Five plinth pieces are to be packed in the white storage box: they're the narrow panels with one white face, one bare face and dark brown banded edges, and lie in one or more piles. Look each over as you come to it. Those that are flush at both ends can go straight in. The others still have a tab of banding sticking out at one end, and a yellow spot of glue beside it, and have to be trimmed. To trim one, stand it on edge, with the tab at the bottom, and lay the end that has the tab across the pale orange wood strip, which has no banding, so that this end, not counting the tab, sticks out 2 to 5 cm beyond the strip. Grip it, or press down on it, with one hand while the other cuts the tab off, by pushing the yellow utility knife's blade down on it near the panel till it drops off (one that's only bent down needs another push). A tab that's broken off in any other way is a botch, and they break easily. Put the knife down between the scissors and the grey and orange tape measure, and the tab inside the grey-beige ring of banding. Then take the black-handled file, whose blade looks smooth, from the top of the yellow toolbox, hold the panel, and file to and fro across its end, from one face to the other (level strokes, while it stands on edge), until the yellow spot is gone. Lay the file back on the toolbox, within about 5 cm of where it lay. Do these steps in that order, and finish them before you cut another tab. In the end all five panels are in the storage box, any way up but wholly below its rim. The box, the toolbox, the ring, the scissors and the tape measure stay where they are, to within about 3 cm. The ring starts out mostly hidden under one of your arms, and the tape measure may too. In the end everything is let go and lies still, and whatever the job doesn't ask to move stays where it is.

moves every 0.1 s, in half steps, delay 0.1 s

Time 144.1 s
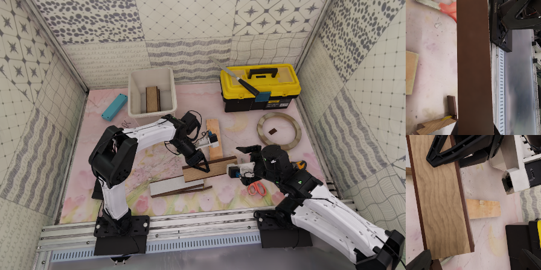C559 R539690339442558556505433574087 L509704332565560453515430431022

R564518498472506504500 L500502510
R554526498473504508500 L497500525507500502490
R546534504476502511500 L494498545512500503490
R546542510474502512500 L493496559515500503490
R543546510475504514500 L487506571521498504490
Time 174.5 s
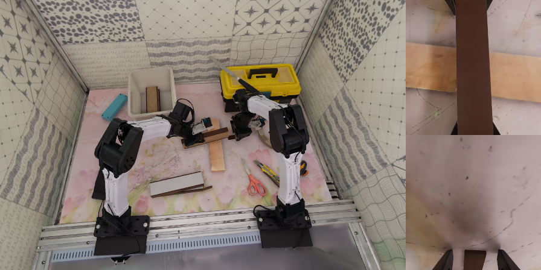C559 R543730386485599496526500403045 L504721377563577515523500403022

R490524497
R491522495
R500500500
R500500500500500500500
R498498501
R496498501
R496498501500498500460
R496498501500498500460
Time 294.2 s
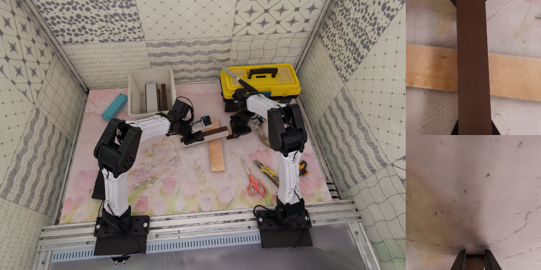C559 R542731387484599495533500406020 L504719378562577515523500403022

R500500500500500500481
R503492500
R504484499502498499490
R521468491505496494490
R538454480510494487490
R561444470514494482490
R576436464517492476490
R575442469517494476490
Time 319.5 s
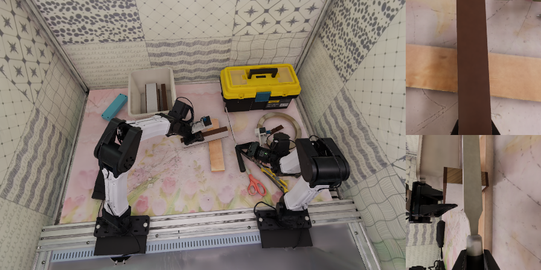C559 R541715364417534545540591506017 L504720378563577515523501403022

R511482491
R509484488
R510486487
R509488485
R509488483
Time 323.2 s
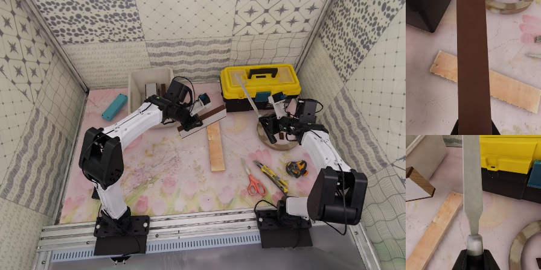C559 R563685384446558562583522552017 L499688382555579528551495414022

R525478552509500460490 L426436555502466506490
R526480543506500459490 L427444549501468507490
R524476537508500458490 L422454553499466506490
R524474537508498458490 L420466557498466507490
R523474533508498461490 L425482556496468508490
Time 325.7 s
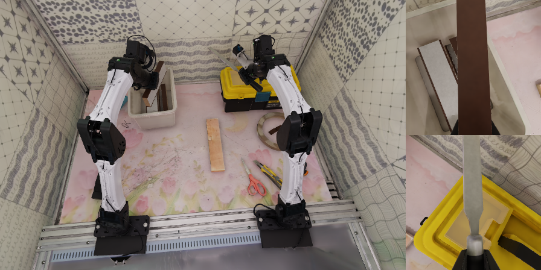C559 R546674430475577558577479561017 L451676419514584552598494482022

R494538515492506493490 L459524529500464510490
R496538511494506495490 L460524524500466510490
R496534511495506496490 L460522526502466509490
R496530511496504495490 L467518526502472509490
R494534512496504495490 L470514526503474510490
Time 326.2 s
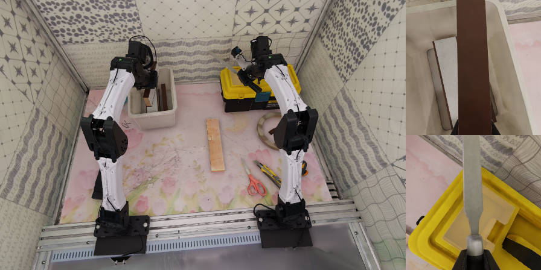C559 R546678431476579556577480561017 L448679421505585552600495499022

R495538514496504495490 L470512523503474510490
R497540515496504495490 L469514522501472512490
R495538514496504495490 L471514518500476510490
R495538514496504495490 L472512517500478510490
R495534514498504497490 L473512514500480510490
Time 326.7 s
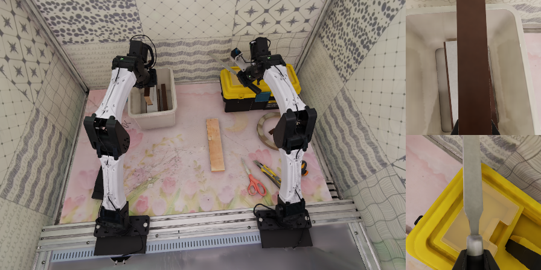C559 R546680432476580555577481561017 L445679423499585552599495510022

R495530514499504496490 L477510513500484510490
R495528514499504496490 L480510513501488512490
R495526514 L481512512501490512490
R495524514 L481512512501492512490
R495524514 L483512511501492512490
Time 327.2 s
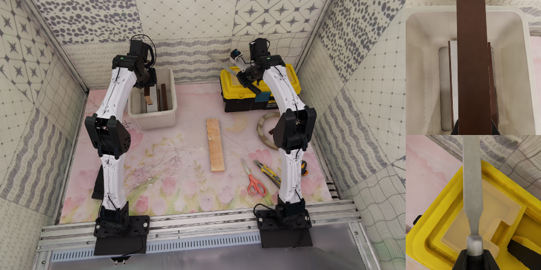C559 R546681432477580555577480561017 L444679424496585552599496514022

R496522511 L486510511500494510490
R495512506 L490506510501496507490
R497500502 L495500506
R500494503
R501496502 L500496497
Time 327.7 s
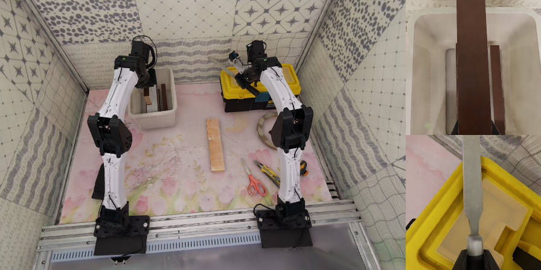C559 R545684433479581555577479560017 L442681425491585552599500517022

L502496496
L502496496
L502496496
L500496497
L500496497
L500496497
L502496499
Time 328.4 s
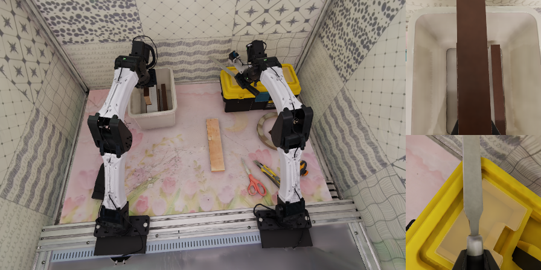C559 R545684433479581555577479560017 L442682425491585551599500517022

L502494499
L502496499
L502496499
L502496499
L500496500
L502496499
L502496499
L500496500
R499498498500500500515 L500496500
R499498498500500500515 L500496500
R499500498500500500513 L500496500
L500496500
L500496500
L500496500
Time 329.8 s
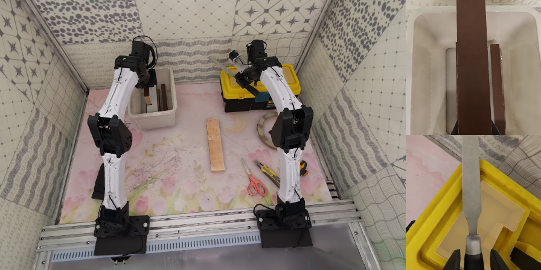C559 R545684434479581555577479560031 L442682425491585551599500517022

R500498497 L499500498
R502492496 L497502500
R504478495 L498508501
R504466492 L498512507
R513460477 L496522508
R520470461492500499500 L496526508
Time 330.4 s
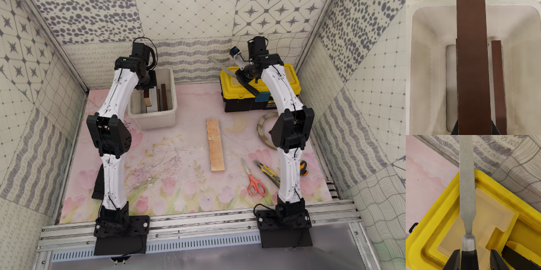C559 R545677434478578559578477559031 L442684424491586550599501517022

R532480434489500499500 L496526511507500499490
R540466415492500499500 L497522515507500499490
R541456420 L496512518509500498490
R519446424504500505500 L498510520510500500490
R499460420504500505500 L498518514507500499490
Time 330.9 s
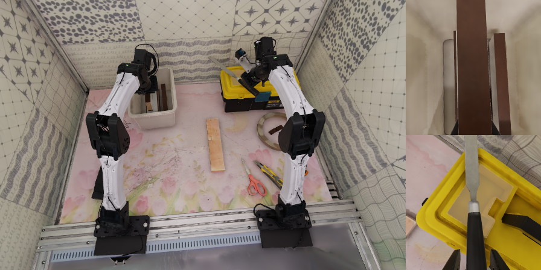C559 R551672422479581555579480559031 L443690423491586550599500516022

R490482435 L497514512506500501490
R469482443501502507500 L497512512506500501490
R447480448503504510500 L495512514507500499490
R444488447500506510500 L496514511
R444482445501508512500 L496516511
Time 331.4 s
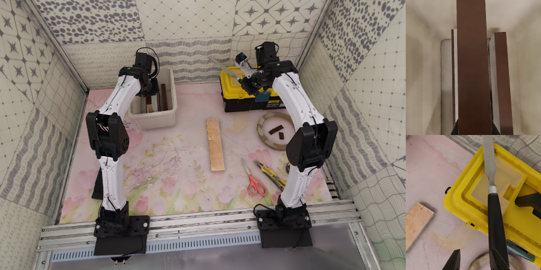C559 R544671409476581554579484559031 L443695423492586550599500516022

R447476448504512512500 L495514514
R465482461502512509500 L495506514
R467484465502512509500 L496508511
R471486469503514510500 L495508509
R481492472501512507500 L495508509
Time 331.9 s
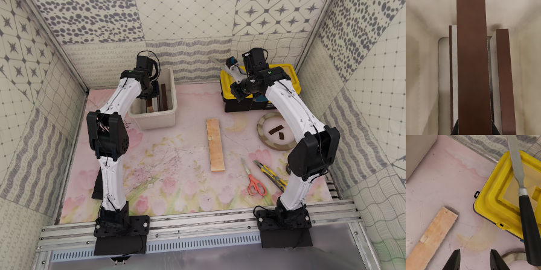C559 R535668402473579555582489556031 L443698424492586550599500516022

R475488471502512509500 L495508509
R479486476503512510500 L496508511
R483490478502510509500 L495508509
R486490478502510509500 L493508508
R489488483503510508500 L495504509
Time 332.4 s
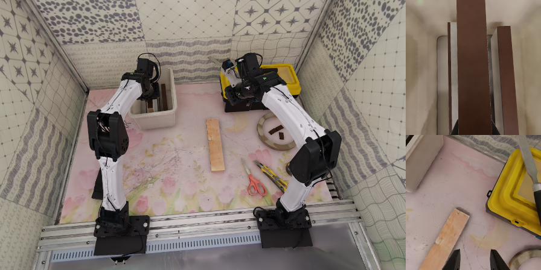C559 R529667397471578556585495552031 L443700424492586550599500516022

R489490483503510508500 L495504509
R492490486502508506500 L495502509
R493490488502508506500 L493504508
R492490486503508508500 L493506508
R493492485502508506500 L493504508
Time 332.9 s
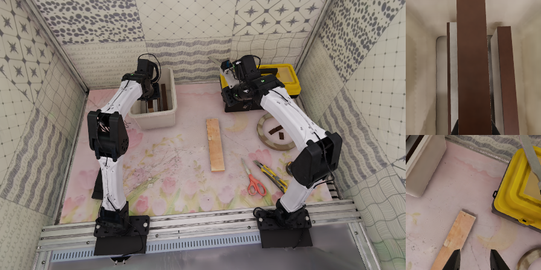C559 R527667396469577556587499549031 L443701424492586551599500516022

R495490486504506505500 L493502508
R497490490504506505500 L493502508
R501492492504506502500 L493502508
R502494493 L494504505
R504492495 L494502505
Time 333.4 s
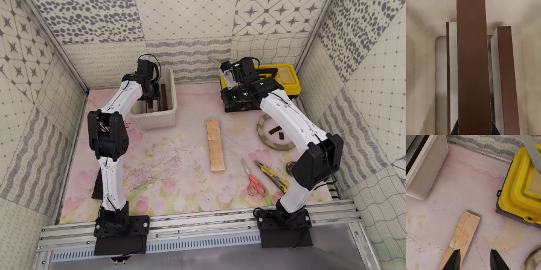C559 R525667394468576557588502547031 L443701424492585552599500516022

R504494495 L495502504
R505494494 L497498502
R504494495
R503494498
hold
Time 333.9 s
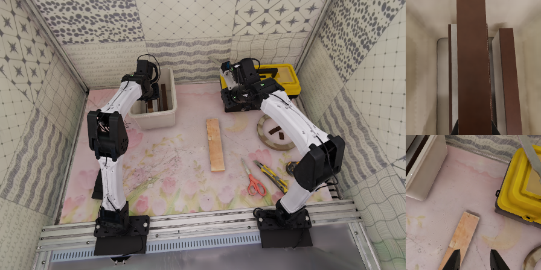C559 R526666394469575559589501546031 L442701425492585552599500516022

hold
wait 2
L500506500
L500512500
L500518500
L500514500
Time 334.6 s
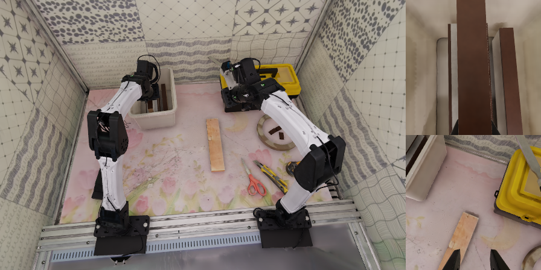C559 R526666394470575559589500545031 L442702425492585552599500516022

L500514503
L500514503
L500520503
L500520500
L500518503
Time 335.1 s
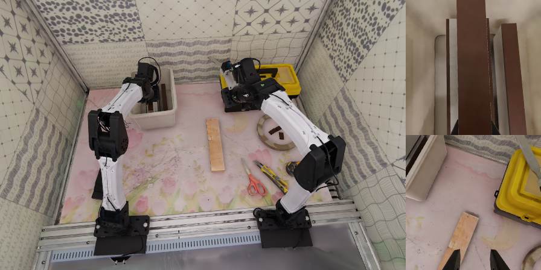C559 R526666394470575559589500545031 L442705425492585552599500516022

L500520503
L498520501
L498520501
L500520503
L498520501
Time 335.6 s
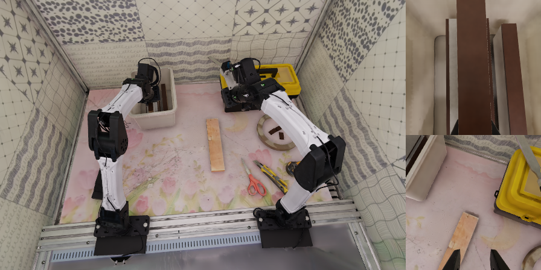C559 R526666394470575559589500545031 L442705425492585553599499516022

L500520503
L500520503
L500500500500500500490
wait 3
L500500500500500500519
L500500500500500500519
L500500500500500500517
L500506490
L499510486493500501500
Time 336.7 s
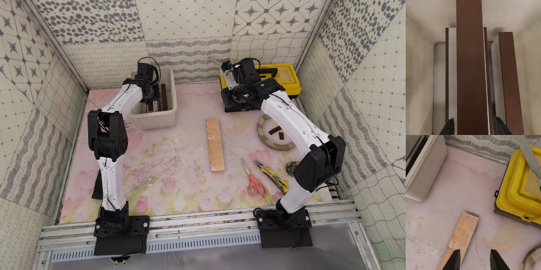C559 R526666394470575559589500545031 L442704427492583556599498516039

L499510486493500501500
L499504486493500501500
L500496487493500501500
L500476490
L499458496
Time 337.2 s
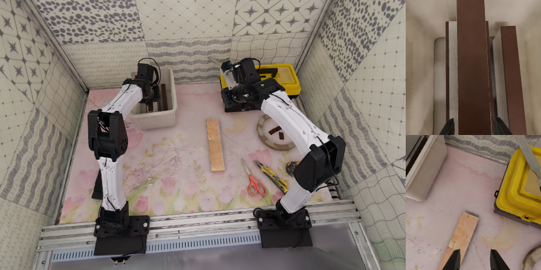C559 R526666394470575559589500545031 L442705425492585553599499516039

L502438499
L503428500
L511422481506500501500
L520418467508500501500
L529416452512500503500
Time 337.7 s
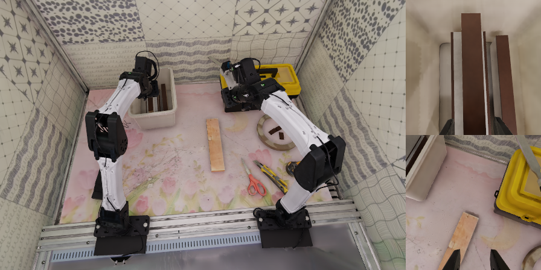C559 R526666394470575559589500545031 L442694424492583554599499516039

L537418446515498503500
L534438456512498503500
L525458470511496501500
L511480489508494501500
L503494498506494501500
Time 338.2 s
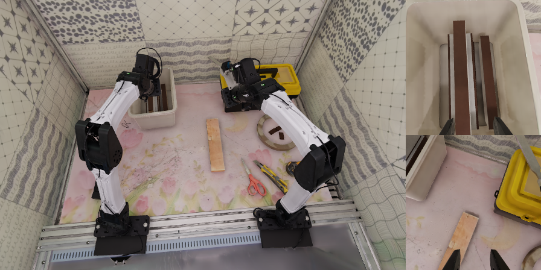C559 R526666394470575559589500545031 L448682415492580560599500514039

L502494503506496501500
L504490505504496499500
L504490505504496499500
L505490504504496499500
L505490504
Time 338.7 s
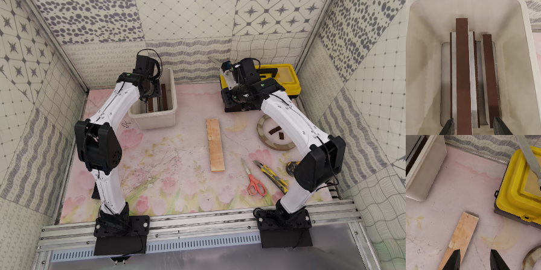C559 R526666394470575559589500545031 L447683415490580560599500516039

L505490504
L502492503
L500492503
L500492503
L500492503
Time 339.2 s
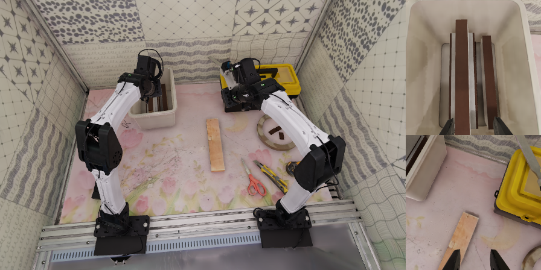C559 R526666394470575559589500545031 L448682415490579561599500517039

L500494503
L500494503
L500496503
hold
hold
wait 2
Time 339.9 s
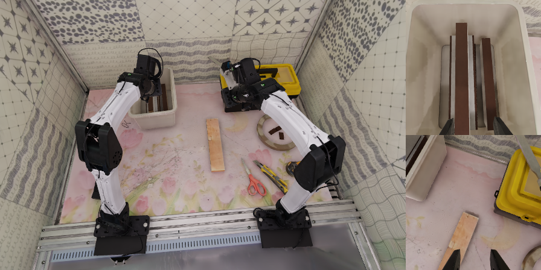C559 R526666394470575559589500545031 L448681415490578561599499517039

hold
hold
hold
hold
hold
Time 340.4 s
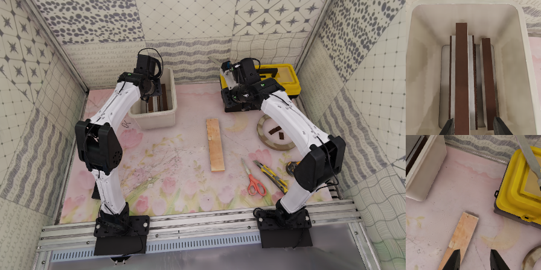C559 R526666394470575559589500545031 L448681415490578561599499517039

hold
hold
hold
hold
hold
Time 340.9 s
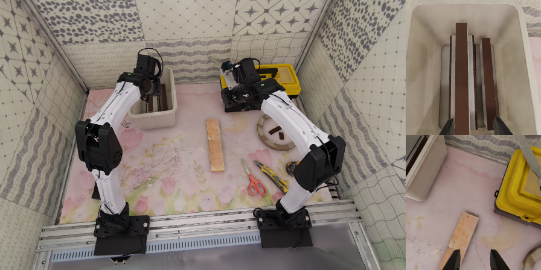C559 R526666394470575559589500545031 L448681415490578561599499517039

done
